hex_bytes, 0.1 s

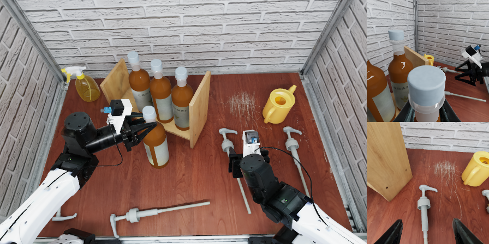R 166 709 321, -8 48 87, 99 -1 10, 64. L -113 583 357, 90 7 43, 44 -7 -90, 29. Camera 892, -3 86 52, 100 3 0

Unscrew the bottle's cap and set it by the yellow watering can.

83D79678881C8047F04867E588385C78F801808FFF
